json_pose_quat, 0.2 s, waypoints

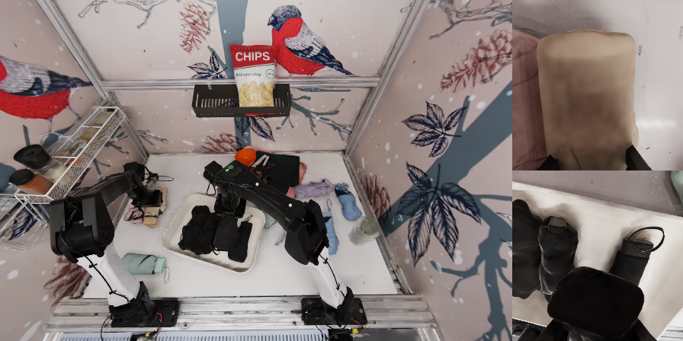R 282 40 142, -1 13 -99, -11 -99 -13, 42. L 394 392 36, 19 0 -98, -1 -100 0, 42. Camera -53 -56 797, 64 0 -77, -1 -100 -1
{"right": {"position": [0.282, 0.040, 0.142], "rotation": [0.067, -0.996, 0.053, 0.008], "gripper": 0.042}, "left": {"position": [0.394, 0.392, 0.036], "rotation": [0.000, 0.995, -0.004, 0.095], "gripper": 0.042}}

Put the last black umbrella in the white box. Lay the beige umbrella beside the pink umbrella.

{"right": {"position": [0.293, 0.058, 0.086], "rotation": [0.064, -0.986, 0.155, -0.006], "gripper": 0.000}, "left": {"position": [0.405, 0.393, 0.035], "rotation": [0.001, 0.992, -0.008, 0.123], "gripper": 0.040}}
